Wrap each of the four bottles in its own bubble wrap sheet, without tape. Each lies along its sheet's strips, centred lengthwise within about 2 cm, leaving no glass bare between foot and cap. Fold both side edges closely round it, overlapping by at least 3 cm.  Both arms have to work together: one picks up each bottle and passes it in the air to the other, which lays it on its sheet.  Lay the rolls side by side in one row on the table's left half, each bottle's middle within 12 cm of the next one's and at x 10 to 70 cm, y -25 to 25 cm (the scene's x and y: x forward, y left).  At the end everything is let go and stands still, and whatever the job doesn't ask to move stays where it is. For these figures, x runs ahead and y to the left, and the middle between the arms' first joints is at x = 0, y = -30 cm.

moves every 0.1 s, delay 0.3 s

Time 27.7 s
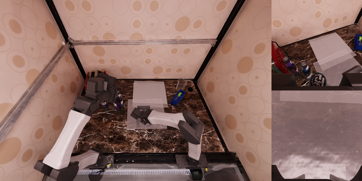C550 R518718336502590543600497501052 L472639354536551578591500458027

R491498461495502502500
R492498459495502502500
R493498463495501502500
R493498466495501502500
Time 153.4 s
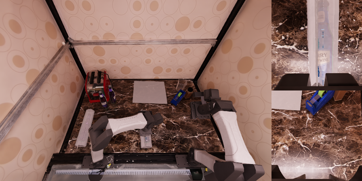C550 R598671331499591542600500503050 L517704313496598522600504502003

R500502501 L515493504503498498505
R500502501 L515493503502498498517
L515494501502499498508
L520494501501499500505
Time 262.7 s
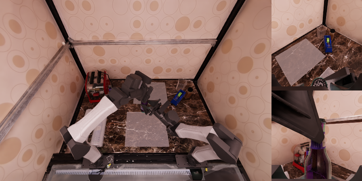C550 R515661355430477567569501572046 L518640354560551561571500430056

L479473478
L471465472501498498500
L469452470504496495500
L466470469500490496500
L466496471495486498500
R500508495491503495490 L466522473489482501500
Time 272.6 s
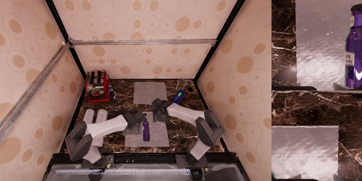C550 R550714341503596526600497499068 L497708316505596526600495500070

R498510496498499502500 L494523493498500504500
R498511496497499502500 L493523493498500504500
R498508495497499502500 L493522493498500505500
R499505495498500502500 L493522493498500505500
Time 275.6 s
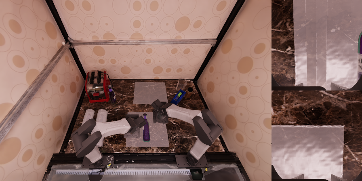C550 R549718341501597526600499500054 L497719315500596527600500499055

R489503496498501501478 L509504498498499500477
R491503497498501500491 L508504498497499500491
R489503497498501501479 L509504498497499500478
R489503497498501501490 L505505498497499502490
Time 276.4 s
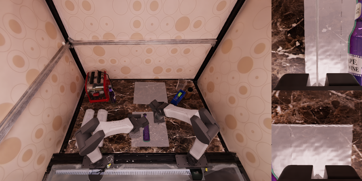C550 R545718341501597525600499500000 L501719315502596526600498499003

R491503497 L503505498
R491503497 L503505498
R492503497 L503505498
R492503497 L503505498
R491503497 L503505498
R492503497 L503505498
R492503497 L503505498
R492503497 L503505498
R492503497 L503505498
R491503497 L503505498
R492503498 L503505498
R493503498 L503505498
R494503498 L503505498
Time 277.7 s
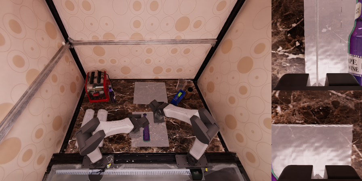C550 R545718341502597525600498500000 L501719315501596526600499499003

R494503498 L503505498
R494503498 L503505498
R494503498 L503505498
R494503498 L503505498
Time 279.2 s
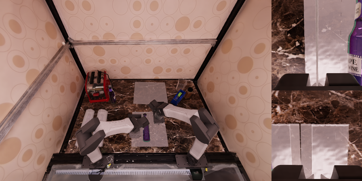C550 R545718341503597525600497500014 L501719315501596526600499499003

R503483505503500506525 L503505498
R506484505503499505515 L502505498
R509487503503499504525 L503505498
R509490501502498503516 L502505498
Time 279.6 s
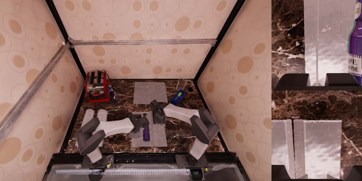C550 R547718339504598522600496499044 L501719315501596526600499499003

R506494501502498503508 L503505498
R503496502503498503500 L503505498
R501498501503499503500 L503505498
R501499501502499503500 L503505498
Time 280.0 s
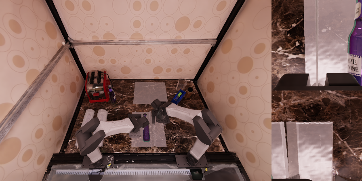C550 R549717340503597522600497499074 L501719315501596526600499499003

R501498501502499503500 L502505498
R502500500 L502505498
R502503500 L503505498
R503504499 L502505498
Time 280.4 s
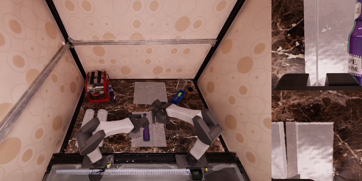C550 R549718340502597523600498500073 L501719315501596526600499499003

R504503499 L502505498
R505503499 L502505498
R505503499 L502505498
R505503499 L502505498
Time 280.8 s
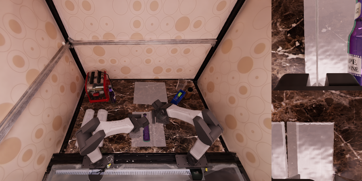C550 R549718340499597524600501500073 L501719315501596526600499499003

R505503499 L502505498
R505503499 L502505498
R505503499 L502505498
R505503499 L502505498
R505503499 L502505498
R505503499 L502505498
R505503499 L502505498
R505503499 L502505498
R506503499 L502505498
R505503499 L502505498
R505503499 L502505498
R506503499 L502505498
R506503499 L502505498
R510503499 L502505498
R514502499 L502505498
R517502499 L502505498
R521502499 L502505498
R520494499500500497500 L502505498
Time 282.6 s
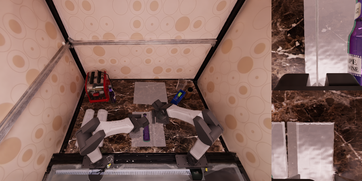C550 R548719340498597524600502500073 L502719315501596526600499499003

R519487499500500495500 L502505498
R508485500501500496500 L502505498
R493484504504499499500 L502505498
R486484507505499500500 L502505498
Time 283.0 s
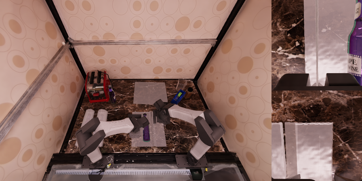C550 R551718340497597522600503499072 L502719315501596526600499499003

R486485509505499501500 L502505498
R491487508504501501500 L502505498
R497495507503501500500 L502505498
R498499506503501500500 L502505498
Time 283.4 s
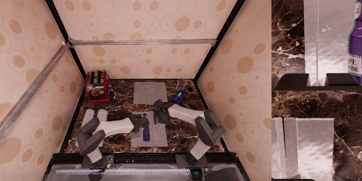C550 R551717338500598521600500501072 L502719315501596526600499499003

R498502506503501500500 L502505498
R498503505503501500500 L502505498
R500505503 L502505498
R501507502 L502505498
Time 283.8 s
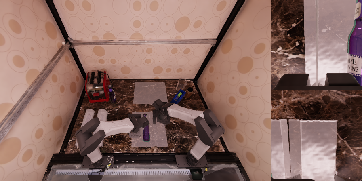C550 R550717339499598522600500500072 L502719315501596526600499499003

R501508502 L502505498
R501508502 L502505498
R501508501 L502505498
R502508501 L502505498
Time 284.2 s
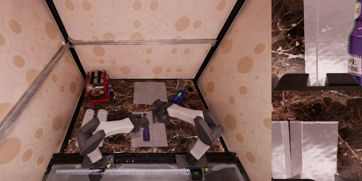C550 R549717340499597522600501501072 L502719315501596526600499499003

R502508501 L502505498
R502508501 L502505498
R502508501 L503505498
R502508500 L503505498
R502508500 L503505498
R502508500 L503505498
R502508500 L503505498
R502508500 L502505498
R502508500 L503505498
R502508500 L503505498
R502508500 L503505498
R502508500 L503505498
R505508500 L502505498
R508508500 L503505497
R508508500 L503505497
R510508499 L503505498
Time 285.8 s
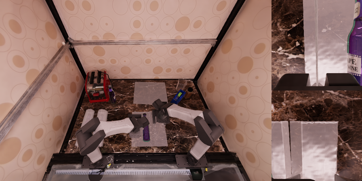C550 R549717340499597523600501501072 L501719315501596526600499499003

R513508499 L502505498
R513507499 L503505498
R513507499500501497500 L503505497
R513507499501501496500 L503505498
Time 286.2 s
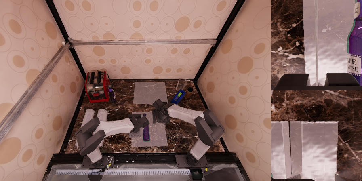C550 R549717340497597524600503501072 L501719315501596526600499499003

R513507499501501496500 L503505498
R513506499501501496500 L502505498
R513506499500501495500 L503505498
R513506499500501495500 L503505498
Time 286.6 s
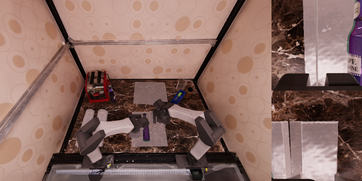C550 R549718340495597523600505501072 L501719315501596526600499499003

R512506500501501495500 L503505498
R512506500501501495500 L503505498
R513506500500501495500 L503505497
R513506499500501495500 L503505498
R512506499501501495500 L503505498
R512506500501501495500 L503505498
R513506500501501495500 L503505498
R513506499500501495500 L502505498
R513506499500501495500 L503505497
R509506500500501497500 L503505498
R506506500501501499500 L503505498
R505506499 L503505498
R502506499500501501496 L503505498
R499506499500501502500 L502505498
R498506499500501503500 L503505498
R501505499 L503505498
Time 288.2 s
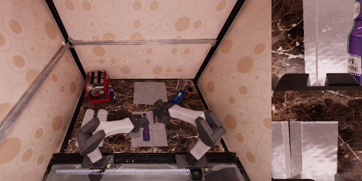C550 R549718340494597524600505501071 L501719315501596526600499499003

R501505499 L503505497
R501505499 L502505498
R501505499 L503505498
R501505499 L503505498
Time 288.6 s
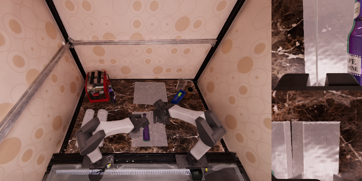C550 R548718340493597524600507501066 L501719315501596527600499499003

R501505499 L503505498
R501505499 L502505497
R501505499 L503505497
R502505499 L503505498
R501505499 L502505498
R501505499 L503505497
R502505499 L503505498
R502505499 L502505497
R501505499 L503505497
R502505499 L503505497
R500506499 L502505498
R498506499500502502500 L503505498
R496506499500502502491 L503505497
R495506499500502502491 L502505497
R494506499500502502488 L502505498
R493505498 L502505497
R492506498499501500483 L502505497
R490505498499501498490 L502505497
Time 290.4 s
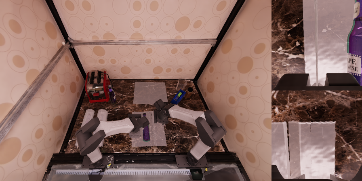C550 R548718341492596525600508501054 L501719316501596527600499500003

R488505498498501497482 L502505497
R487504498499501497492 L502505497
R488504499499502496482 L502505497
R489503499499502496492 L502505497
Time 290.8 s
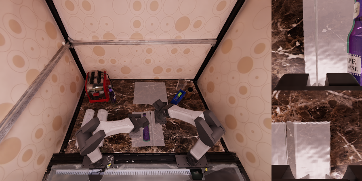C550 R547718341494597525600506501032 L502719316501596527600499500003

R489503499499502496482 L502505497
R487503499499501497492 L502505497
R491503498 L502505497
R494503498 L502505497
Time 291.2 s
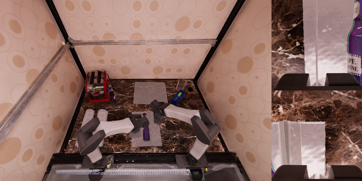C550 R544718341499597525600501501005 L502719316501596527600499500003

R496503498 L502505497
R497502498 L502505497
R497503498 L502505497
R497503498 L502505497
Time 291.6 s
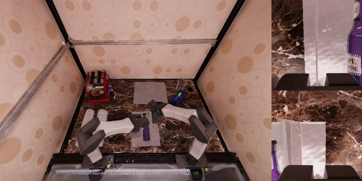C550 R542718341500597525600499501000 L502719316501596527600499500003

R497503498 L502505497
R498503498 L502505497
R498503498 L502505497
R498503498 L502505497
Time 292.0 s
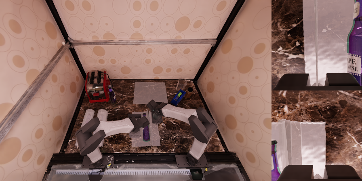C550 R542718341501597525600499500000 L502719316501596527600499500003

R498503498 L502505497
R498503498 L502505497
R498503498 L502505497
R498503498 L502505497
R498503498 L502505497
R505503498 L502505497
R512502498 L502505497
R519502498 L502505497
R524503497 L502505497
R530502497 L502505497
R534502497500499497500 L502505497
R532502497500499497500 L502505497
R530502497500498497500 L502505497
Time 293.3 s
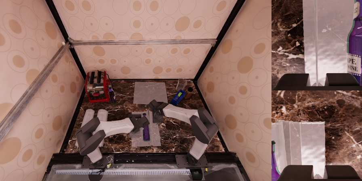C550 R543718341498597524600502499000 L502719316501596527600499500003

R527502496499498497500 L502505497
R525502496499498497500 L502505497
R523502496500498497500 L502505497
R523502496500498497500 L502505497
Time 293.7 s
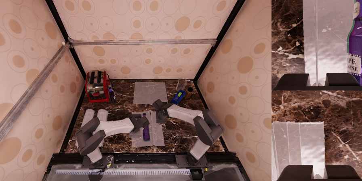C550 R550718341498597524600502498000 L502719316501596527600499500003

R521502496500498497500 L502505497
R521502496499498497500 L502505497
R521502496500498497500 L502505497
R520502496500498497500 L502505497
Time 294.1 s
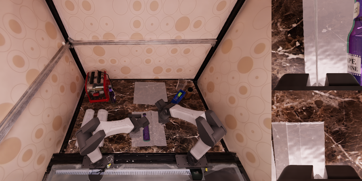C550 R553718341498597525600502498000 L502719316501596527600499500003

R518502496500498497500 L502505497
R515502496500499497500 L502505497
R513502496500499497500 L502505497
R513502496500499497500 L502505497
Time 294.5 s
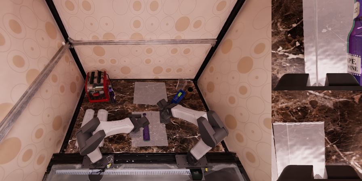C550 R556718341498597524600502499000 L502719316501596527600499500003

R513502496500499497500 L502505497
R513502496500499497500 L502505497
R513502496500499497500 L502505497
R513502496500499497500 L502505497
R513502496500499497500 L502505497
R513502496500499497500 L502505497
R513502496500499497500 L502505497
R513502496500499497500 L502505497
R513502496500499497500 L502505497
R513502496500499497500 L502505497
R513502496500499497500 L502505497
R507502496500499498514 L502505497
R501502497500499500514 L502505497
R496502497500499501526 L502505497
R494502498500500501514 L502505497
